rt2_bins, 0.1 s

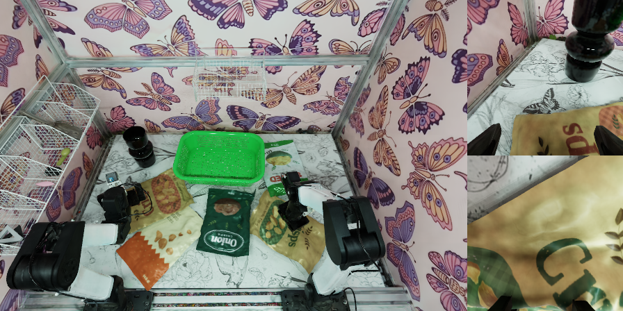R 257 -265 18, -1 1 -100, -89 -45 1, 44. L 369 369 103, 85 36 -38, 37 -93 -4, 94. Camera -112 -54 895, 63 0 -78, -1 -100 0

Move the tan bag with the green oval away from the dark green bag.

0 123 121 129 128 128 128 139 128 128 128 128 128 128 1
